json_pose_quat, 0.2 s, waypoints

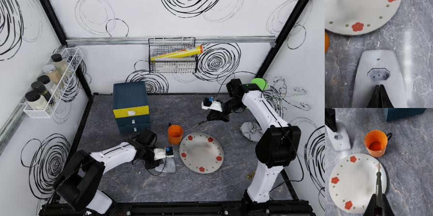R 381 -175 208, 5 59 -81, 100 -9 0, 9. L 214 71 65, 3 -56 -83, -100 -6 1, 5. Camera -119 74 886, 64 -1 -77, -1 -100 1
{"right": {"position": [0.381, -0.175, 0.208], "rotation": [0.211, -0.701, -0.641, -0.229], "gripper": 0.009}, "left": {"position": [0.214, 0.071, 0.065], "rotation": [0.201, 0.698, -0.654, 0.211], "gripper": 0.005}}

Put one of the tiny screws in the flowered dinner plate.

{"right": {"rotation": [0.213, -0.702, -0.641, -0.227], "gripper": 0.000}, "left": {"position": [0.216, 0.067, 0.077], "rotation": [0.198, 0.699, -0.654, 0.211], "gripper": 0.000}}
